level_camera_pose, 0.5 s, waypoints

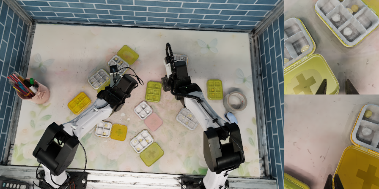R 120 922 300, -23 83 50, 95 7 31, 3. L -111 920 257, -10 83 54, 99 0 17, 26. Camera 948, 0 97 23, 100 0 0
R530730325477583550595507531003 L472730314490583554599500517026

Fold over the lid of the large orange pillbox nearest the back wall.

R530727321480594527598521498000 L473732314491584553599501516027
